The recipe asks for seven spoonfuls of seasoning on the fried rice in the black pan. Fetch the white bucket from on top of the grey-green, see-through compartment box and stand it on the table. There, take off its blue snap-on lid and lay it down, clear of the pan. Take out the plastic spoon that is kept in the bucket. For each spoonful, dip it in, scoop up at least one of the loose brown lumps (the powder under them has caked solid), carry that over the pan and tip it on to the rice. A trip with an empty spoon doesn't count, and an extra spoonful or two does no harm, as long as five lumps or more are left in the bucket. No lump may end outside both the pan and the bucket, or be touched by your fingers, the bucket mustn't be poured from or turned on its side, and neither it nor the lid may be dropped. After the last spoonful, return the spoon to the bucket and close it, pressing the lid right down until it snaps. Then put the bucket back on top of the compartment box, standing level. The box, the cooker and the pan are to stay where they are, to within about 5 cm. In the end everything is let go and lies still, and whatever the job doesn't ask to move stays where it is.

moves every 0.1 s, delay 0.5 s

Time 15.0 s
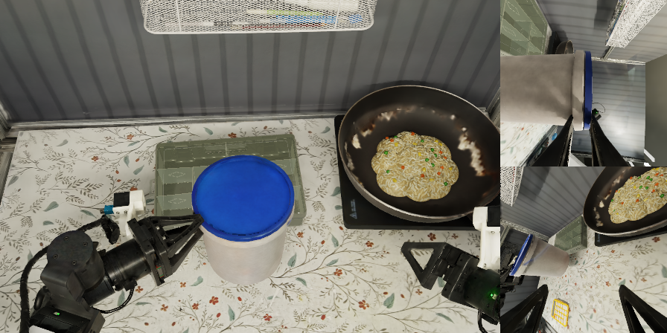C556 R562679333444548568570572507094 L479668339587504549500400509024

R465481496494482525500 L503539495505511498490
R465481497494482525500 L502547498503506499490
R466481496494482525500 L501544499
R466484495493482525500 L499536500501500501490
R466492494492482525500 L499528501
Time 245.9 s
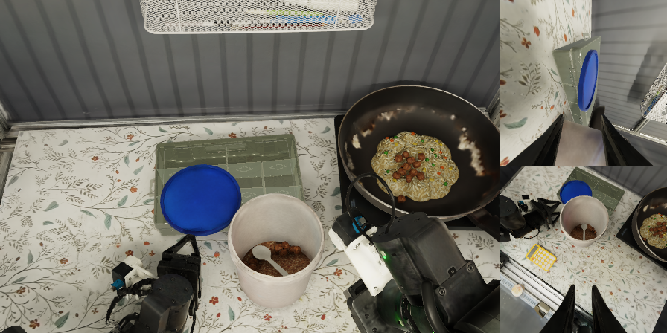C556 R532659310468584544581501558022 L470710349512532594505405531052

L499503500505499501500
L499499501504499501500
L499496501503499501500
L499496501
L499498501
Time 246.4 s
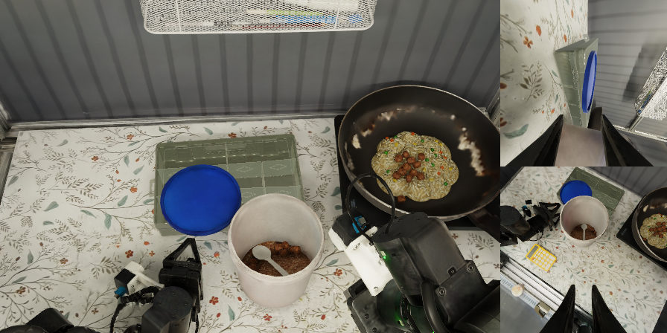C556 R532659310468584544581501558022 L470712349511524596503403524052

hold
hold
hold
L501501508
L503502515501500501500
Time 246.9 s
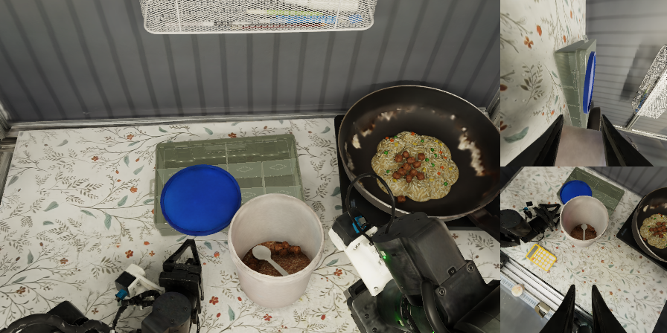C556 R532659310468584544581501558022 L470711350510521597501402521052

L504502521
L506500523
L504496521
L504496516
L504499513
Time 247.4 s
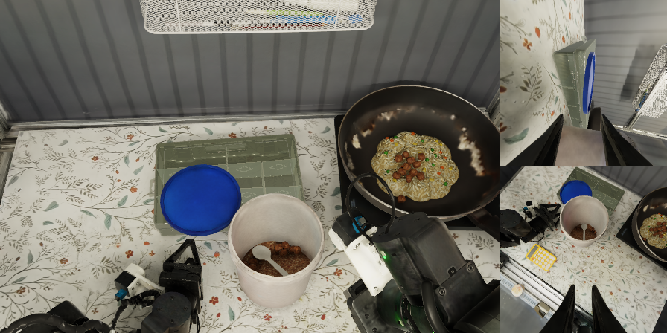C556 R532659310468584544581501558022 L470712350510521597504402521052

L504501512
L504501513
L503502514
L503503513
L502504510
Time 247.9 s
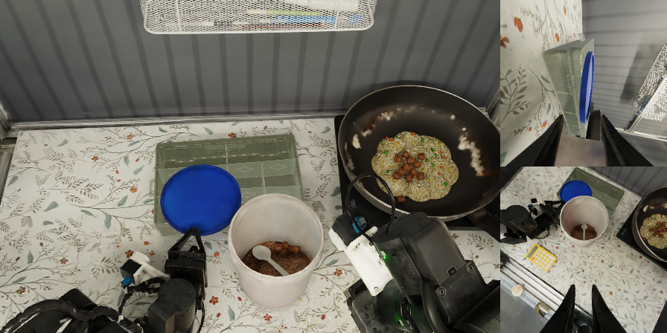C556 R532659310468584544581501558022 L471712356509519598503402519052

L502504507
L502503505
L502503505
L502502505
L501502504
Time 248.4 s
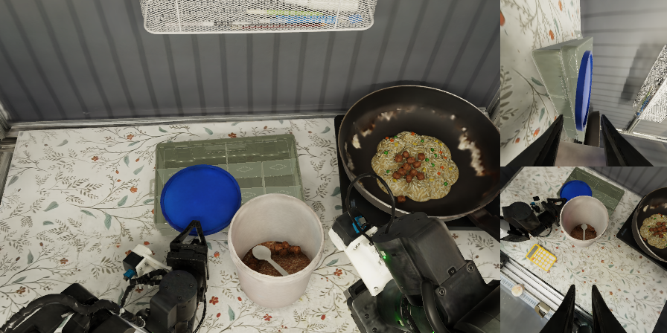C556 R532659310468584544581501558022 L472711360509519598503402519052

L501502502
L501502501
hold
hold
hold
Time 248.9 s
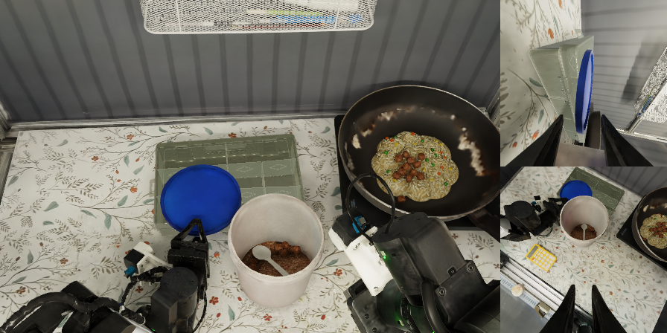C556 R532659310468584544581501558022 L472712361510520597503402520052

hold
L500496500501500499460
L500494500501500499460
L500489500501500499467
L500485500501500499487
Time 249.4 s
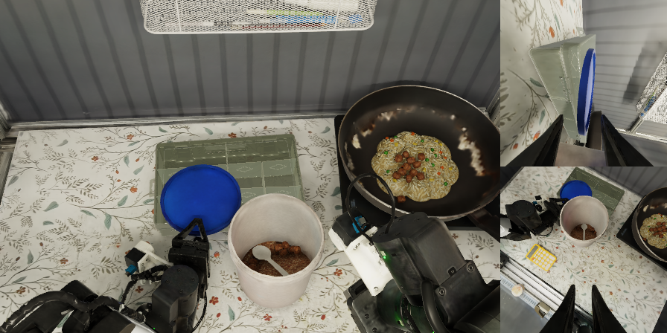C556 R532659310468584544581501558022 L473712361511521597504402521052

L499469499501500500490
L499454499500500500490
L499436499500500500491
L499429498499500500492
L500431495498502501492
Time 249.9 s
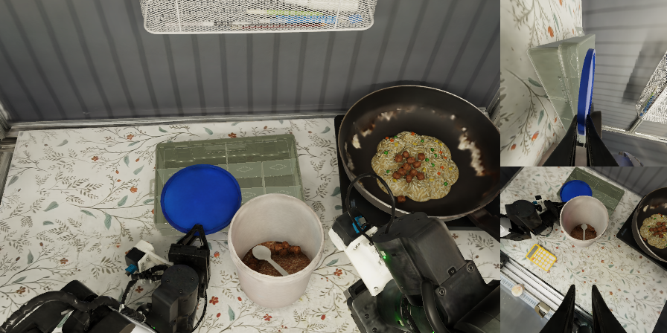C556 R532659310468584544581501558022 L473711361511520597503402520011

L502433491498503502492
L510455480498509502492
L519473469499515502492
L519490470499516502492
L525500465500519502492
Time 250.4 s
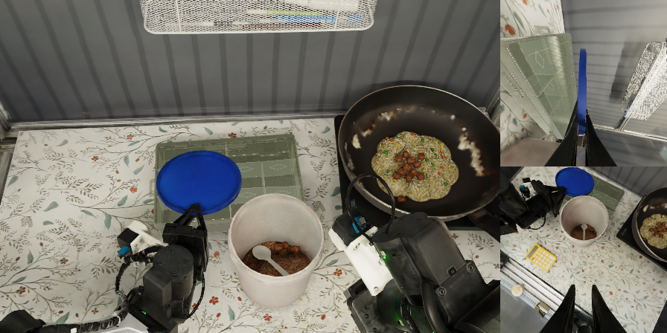C556 R532659310468584544581501558022 L473685362512517598501401517009

L527503462501521501492
L523500467502518500492
L526493466505520498492
L528489464507522496492
L524487468507519495492
